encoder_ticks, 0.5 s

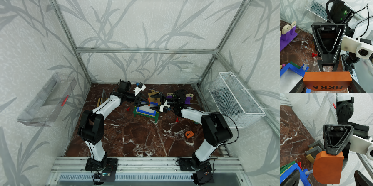R joints 19 100 55 45 -71 -61, 334 -24 246, 0 100 -1, 50 0 87, 83. L joints -19 103 79 -17 69 9, 339 7 254, -10 -97 -22, -87 -3 49, 63. Camera -115 62 886, 64 -1 -77, 0 -100 1
2261,3190,2670,2557,1238,1358,83,1830,3215,2952,1851,2836,2150,63

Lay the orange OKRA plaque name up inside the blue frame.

2146,2957,2488,2180,1360,1387,84,1853,3205,3015,1615,2715,1912,23
